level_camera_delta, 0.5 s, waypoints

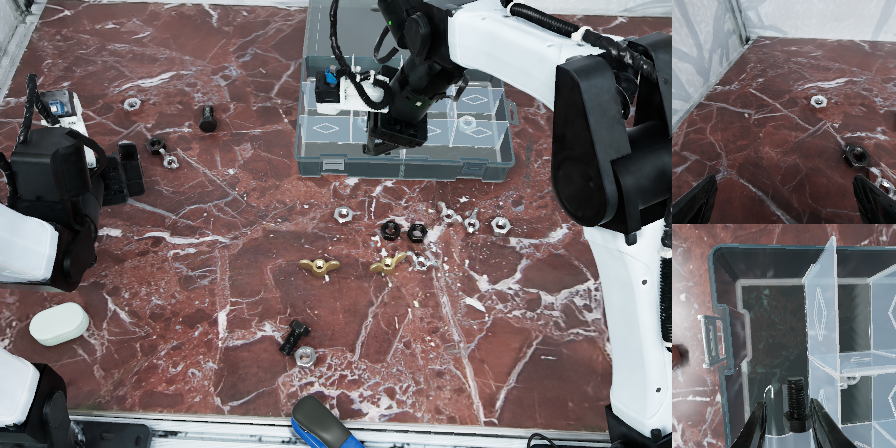R 53 659 547, -38 92 10, 5 -8 99, 29. L -327 641 505, -22 42 88, 97 6 22, 95. Camera 708, 0 85 53, 100 0 0

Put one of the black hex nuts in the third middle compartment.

R552465402492501478511 L500500500500500500500
